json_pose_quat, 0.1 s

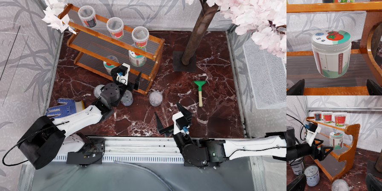R 139 -94 278, 90 42 -6, 42 -91 1, 92. L 350 62 197, 90 -41 -13, -41 -91 -2, 93. Camera 20 -3 855, 29 1 -96, 1 -100 0
{"right": {"position": [0.139, -0.094, 0.278], "rotation": [0.145, -0.710, -0.161, -0.670], "gripper": 0.092}, "left": {"position": [0.350, 0.062, 0.197], "rotation": [0.131, 0.734, -0.167, 0.645], "gripper": 0.093}}

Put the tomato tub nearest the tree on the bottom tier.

{"right": {"gripper": 0.093}, "left": {"position": [0.354, 0.063, 0.216], "rotation": [0.137, 0.717, -0.156, 0.666]}}
